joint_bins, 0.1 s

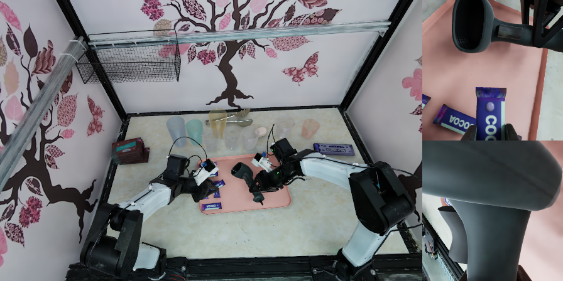R joints 28 103 61 -33 -42 14, 262 -41 73, -13 69 -71, 27 -67 -69, 34. L joints -17 80 34 -7 45 28, 265 116 93, 24 -78 -58, -89 -42 20, 23. Camera -120 76 886, 60 5 -79, 2 -100 -5

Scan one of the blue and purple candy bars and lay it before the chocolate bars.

128 128 128 128 128 128 0 130 132 124 152 133 106 35
